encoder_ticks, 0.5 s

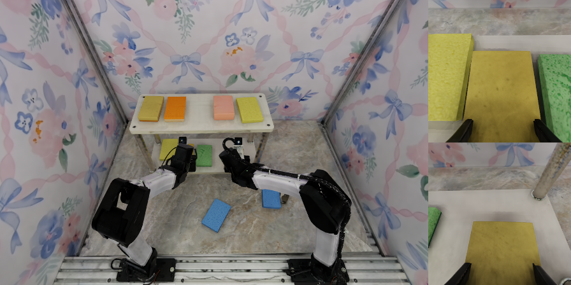R joints 45 111 73 -8 37 31, 417 -30 108, 82 -4 -58, -4 -100 1, 55. L joints -20 95 51 2 -17 -14, 424 197 88, 76 2 -65, 2 -100 -1, 56. Camera -113 69 872, 63 0 -78, 0 -100 0
2562,3313,2880,1953,2472,2400,55,1817,3133,2625,2072,1858,1890,56

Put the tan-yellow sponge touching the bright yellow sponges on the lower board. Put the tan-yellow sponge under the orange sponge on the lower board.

2444,3413,2953,2058,2331,2264,51,1805,3063,2575,2067,1833,1902,78
